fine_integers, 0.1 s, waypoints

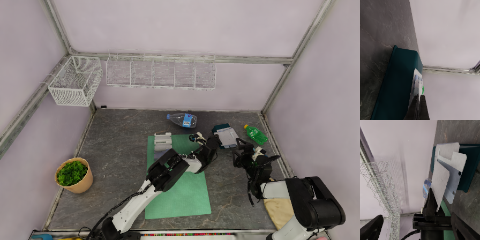R 423 -202 136, 93 34 -16, -15 -5 -99, 92. L 520 -118 76, 91 -37 -17, 15 -9 98, 1. Camera -95 85 881, 66 1 -75, 7 -100 6
42277,-20193,13600,-14848,10405,-8812,9190,51955,-11841,7600,15265,10064,8752,84

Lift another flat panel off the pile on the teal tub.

42262,-20205,13578,-14858,10370,-8895,9240,50917,-12419,10410,14691,9968,8784,0
